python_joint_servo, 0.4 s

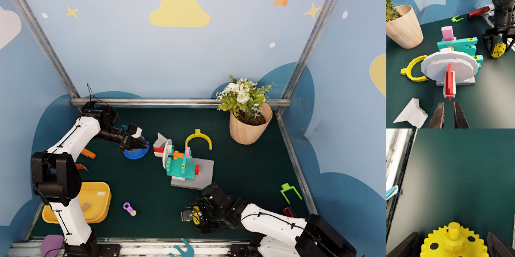R joints 49 65 20 -11 -17 -48, 134 -80 36, 13 59 -80, 96 11 25, 88. L joints -4 111 96 -73 63 99, 360 132 208, -6 -89 -46, -98 14 -16, 14. Camera -117 -63 898, 63 0 -77, 0 -100 0
right.servo_j([0.857, 1.133, 0.357, -0.200, -0.291, -0.830])
right.gripper.move(0.088)
left.servo_j([-0.066, 1.940, 1.672, -1.277, 1.103, 1.721])
left.gripper.move(0.014)

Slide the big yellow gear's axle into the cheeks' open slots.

right.servo_j([0.857, 1.136, 0.357, -0.198, -0.286, -0.827])
right.gripper.move(0.084)
